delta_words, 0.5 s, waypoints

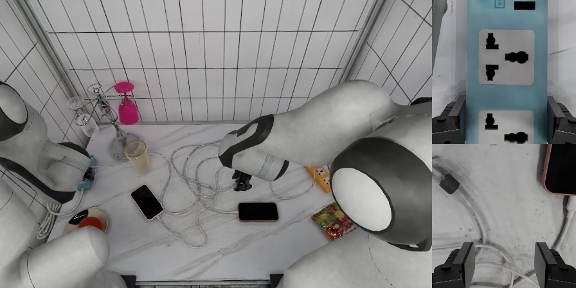R 70 783 458, -30 95 -1, 8 2 -100, 42. L -554 869 525, -3 97 25, 99 -1 16, 47. Camera 892, -1 78 63, 100 1 0

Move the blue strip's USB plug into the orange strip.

R left 63 up 31 away 16 tipnear 1 ccw 6 tipleft 1 open 1 L right 12 up 39 near 4 cw 2 close 40
